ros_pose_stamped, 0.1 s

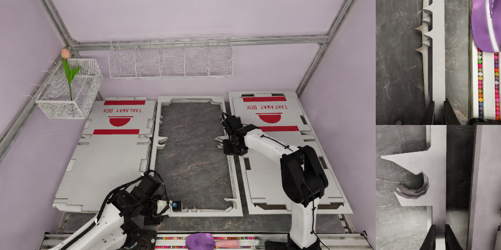R 396 -94 40, 27 4 -96, 9 -100 -2, 13. L 88 176 47, 5 -46 -89, -100 -10 -1, 12. Camera -93 46 876, 60 8 -79, 9 -100 -3
right_pose: {position: {x: 0.3965, y: -0.0936, z: 0.0404}, orientation: {x: -0.989, y: -0.045, z: -0.137, w: 0.014}}
right_gripper: {position: 0.0125}
left_pose: {position: {x: 0.0883, y: 0.1756, z: 0.0475}, orientation: {x: 0.718, y: -0.654, z: 0.178, w: 0.158}}
left_gripper: {position: 0.0123}

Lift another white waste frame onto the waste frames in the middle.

right_pose: {position: {x: 0.3943, y: -0.0928, z: 0.0403}, orientation: {x: -0.990, y: -0.044, z: -0.135, w: 0.011}}
right_gripper: {position: 0.0000}
left_pose: {position: {x: 0.0896, y: 0.1763, z: 0.0480}, orientation: {x: 0.716, y: -0.657, z: 0.178, w: 0.153}}
left_gripper: {position: 0.0000}
